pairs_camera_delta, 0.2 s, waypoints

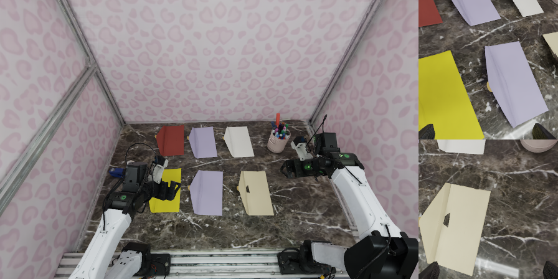R 334 118 801, -24 21 95, 96 -7 26, 90. L -160 172 786, 42 -1 91, 90 13 -42, 89. Camera 890, 0 -63 -77

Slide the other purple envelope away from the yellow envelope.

R: position x=+0 y=+0 z=+0 rotation rx=+0.0 ry=-0.2 rz=+0.2 grip=+1 | L: position x=-24 y=-18 z=-15 rotation rx=+7.8 ry=-7.1 rz=+7.6 grip=+1
